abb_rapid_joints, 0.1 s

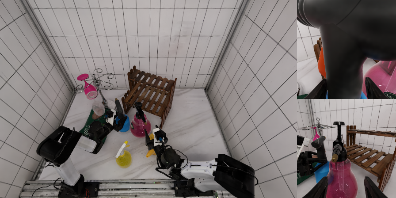R joints 63 69 12 64 41 -5, 238 -80 211, 92 37 10, 37 -93 1, 59. L joints -22 102 25 75 16 1, 375 102 142, 79 -62 -2, -62 -79 1, 59. Camera -126 -59 887, 65 -1 -76, -1 -100 0
T_ROB_R: MoveAbsJ [62.7,68.8,11.7,64.2,41.2,-5.0], vmax, fine, tool0;
T_ROB_R: g_MoveTo 59.4;
T_ROB_L: MoveAbsJ [-22.1,101.7,25.1,75.4,16.3,0.7], vmax, fine, tool0;
T_ROB_L: g_MoveTo 59.0;

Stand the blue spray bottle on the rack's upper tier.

T_ROB_R: g_MoveTo 59.5;
T_ROB_L: MoveAbsJ [-21.9,101.9,25.7,75.0,15.9,0.7], vmax, fine, tool0;
T_ROB_L: g_MoveTo 22.7;
